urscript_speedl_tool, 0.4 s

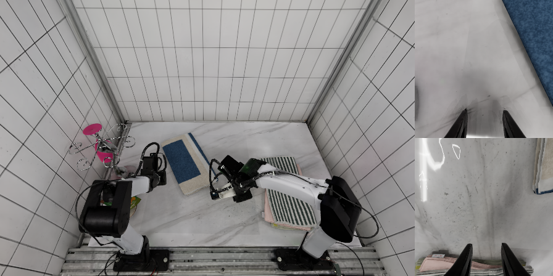R 123 778 357, -4 98 19, -29 -19 94, 34. L -240 858 476, -5 82 56, 100 0 10, 38. Camera 879, 0 76 65, 100 0 0

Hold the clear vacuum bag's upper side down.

speedl(in_tool([0.156, 0.112, 0.111, -0.23, 0.06, -0.31]), a=5) # right
rq_move(159) # right
speedl(in_tool([0.000, -0.001, -0.001, 0.00, 0.00, 0.00]), a=5) # left
rq_move(152) # left
